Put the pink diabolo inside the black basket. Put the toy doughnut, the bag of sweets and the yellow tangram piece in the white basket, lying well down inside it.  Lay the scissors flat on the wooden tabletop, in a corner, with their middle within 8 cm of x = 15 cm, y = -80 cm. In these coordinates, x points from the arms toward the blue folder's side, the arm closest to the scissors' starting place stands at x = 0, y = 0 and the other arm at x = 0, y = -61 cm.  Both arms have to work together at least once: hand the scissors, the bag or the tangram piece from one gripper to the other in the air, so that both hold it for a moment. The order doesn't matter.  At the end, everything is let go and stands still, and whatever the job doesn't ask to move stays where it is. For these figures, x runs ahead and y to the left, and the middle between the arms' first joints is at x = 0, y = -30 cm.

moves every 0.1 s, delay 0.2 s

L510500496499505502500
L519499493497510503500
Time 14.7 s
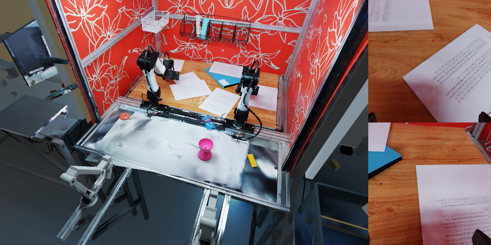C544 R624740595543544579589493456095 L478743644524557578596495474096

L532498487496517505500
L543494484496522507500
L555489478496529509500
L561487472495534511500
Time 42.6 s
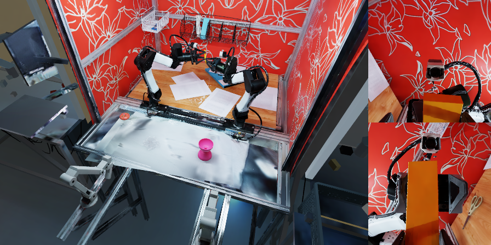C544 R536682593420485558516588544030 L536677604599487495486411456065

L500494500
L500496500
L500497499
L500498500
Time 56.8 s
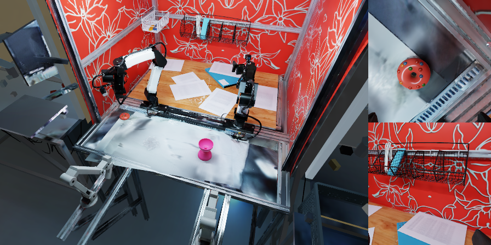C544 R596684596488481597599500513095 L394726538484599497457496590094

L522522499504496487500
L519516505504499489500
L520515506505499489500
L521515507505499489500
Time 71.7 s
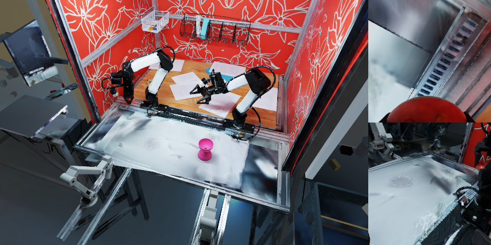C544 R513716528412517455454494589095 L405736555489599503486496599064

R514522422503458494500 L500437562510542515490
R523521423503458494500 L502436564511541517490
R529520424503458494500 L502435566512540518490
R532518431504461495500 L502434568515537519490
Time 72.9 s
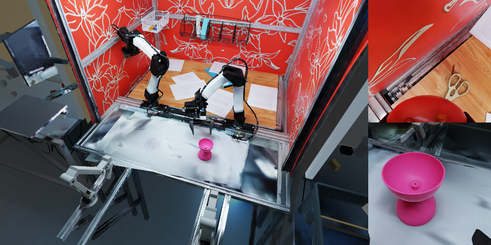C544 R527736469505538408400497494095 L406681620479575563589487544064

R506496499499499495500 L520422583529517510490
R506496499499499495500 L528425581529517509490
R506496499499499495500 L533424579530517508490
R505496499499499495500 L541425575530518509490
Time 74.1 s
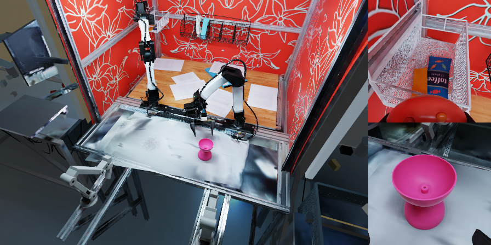C544 R528735469508539408400500491095 L436646684513534593599494489064

L502486534508500503490
L504501527503500503490
L503505519500500503490
L503499509501500503490
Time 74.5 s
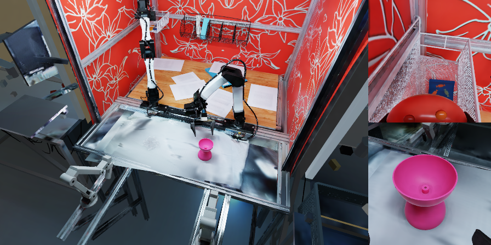C544 R529736469508539408400501491095 L436645697513530594599496488064

R499498500 L503495504502500503490
R499498500 L504496502501500503490
L504498503
L503498503
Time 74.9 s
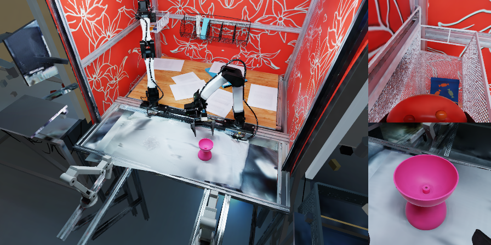C544 R529736469509538408400501491095 L436649700513534593599496488064

L503497503
L503497503
L503497504
L503497504
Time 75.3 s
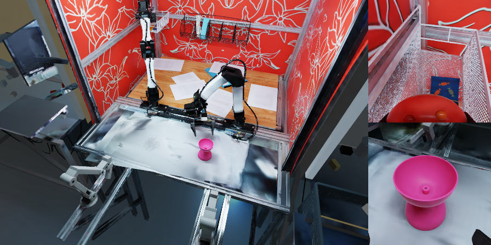C544 R529735469508538408400501491095 L436649700512534593599497488064

L504497503
L503497503
L503497503
L501497503
L500497503
L499497502
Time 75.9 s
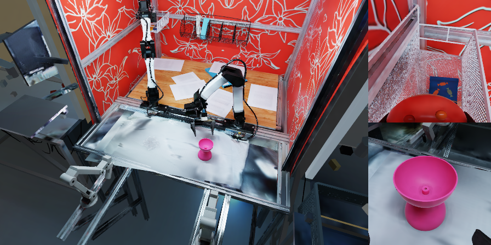C544 R529735469508538408400500491095 L437649700512534593599498488064

L499497502
L499497502
L499497501
L499497500
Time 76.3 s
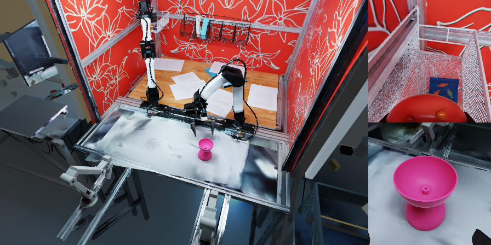C544 R529735469508538408400500491095 L437649701512534593599498488064

L500497500
L500497499
L500497499
L500498499
L500498499
L500498499
L500498499
L500498499
L500498499500500500522
L500498499500500500522
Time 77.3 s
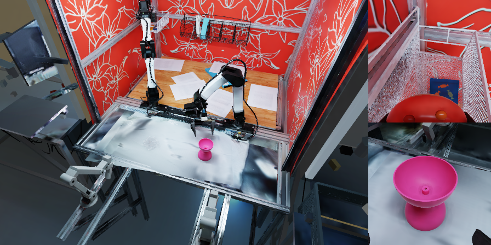C544 R529735469508538408400500491095 L437649701512533593599498488064

L500498499500500500520
hold
hold
L500503500
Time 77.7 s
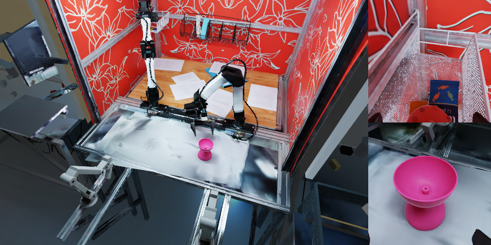C544 R529735469508538408400500491095 L437648701512532594599499488085

L500504500
L500504500
L500502499
hold
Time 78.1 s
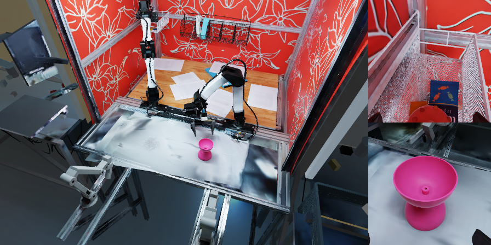C544 R529735469508538408400500491095 L437648701512533594599499488085

hold
hold
hold
R500505495497500500500
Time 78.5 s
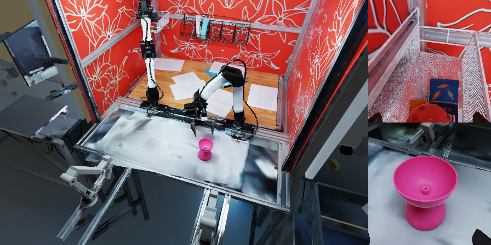C544 R529735469508538408400500491095 L437648701512534593599498488085

R500509491493500499500
R500517485488500498500
R500523480484500497500
R499525478483500498500
R497521478483501500500
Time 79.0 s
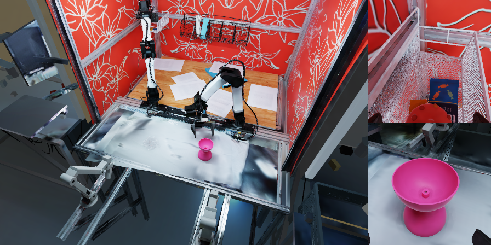C544 R529738467508532406400500491095 L437648701512534593599498488085

R494514481486501502500
R493509483488501502500
R491505485492501502500
R492503486495500501500
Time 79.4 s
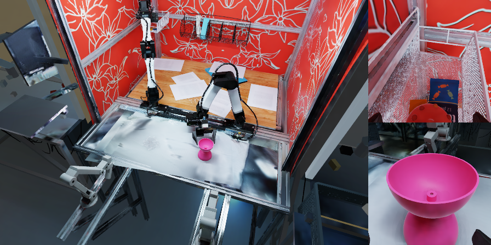C544 R531745460509519402400502492095 L437648701512534593599498488085

R492501486497500501500
R492501485
R494502484
R494502483
